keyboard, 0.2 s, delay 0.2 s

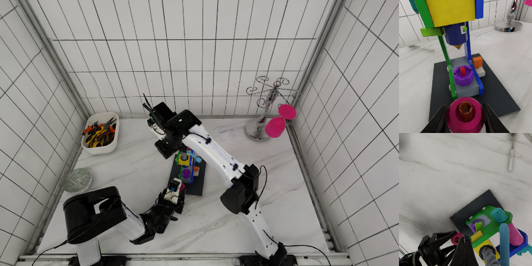R -127 658 479, -30 91 29, 70 0 72, 0. L -91 819 398, 32 27 91, 93 10 -36, 41. Camera 893, -1 76 65, 100 1 0

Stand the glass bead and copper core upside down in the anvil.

L> d4 w5 l1 x41
